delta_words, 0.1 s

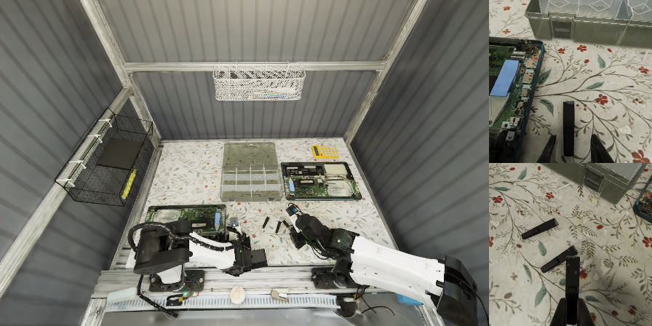R 181 798 304, -35 76 55, 83 -2 56, 9. L -43 833 300, -6 57 82, 99 -4 10, 29. Camera 876, -1 78 63, 100 1 0

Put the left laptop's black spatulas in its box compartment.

R left 6 up 26 away 16 tipaway 4 cw 2 tipleft 4 close 9 L left 6 up 2 away 2 tipaway 2 tipleft 2 close 1
